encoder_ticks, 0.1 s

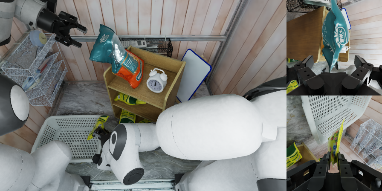R joints 40 -14 32 -155 -116 150 -27, 214 139 226, 72 50 -49, -4 73 68, 13. L joints 46 -14 -28 -110 -61 77 -17, 474 193 542, -2 -84 -55, -18 -53 83, 85. Camera -120 -48 890, 63 -2 -78, -2 -100 0
2507,1886,2414,283,728,3751,1742,13,2573,1883,1725,793,1360,2926,1850,85

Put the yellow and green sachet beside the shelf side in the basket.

2495,1953,2367,349,524,3843,1825,0,2573,1883,1725,793,1360,2926,1850,85
